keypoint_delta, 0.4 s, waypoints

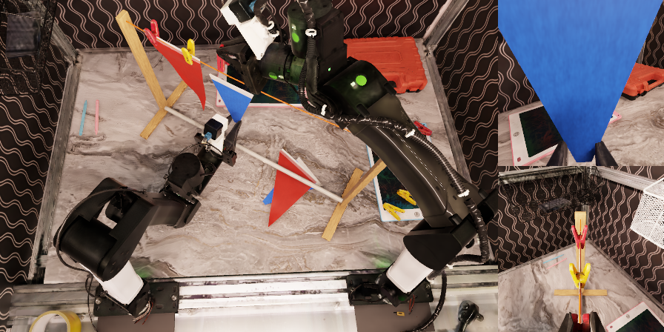R -44 465 402, -82 30 48, 50 0 86, 14. L -42 704 389, 51 -2 86, 86 2 -51, 23. Camera 866, -1 93 37, 100 1 0

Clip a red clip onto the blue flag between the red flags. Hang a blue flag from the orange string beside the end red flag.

R495504501508501512494501488 L494491503495503503506502497
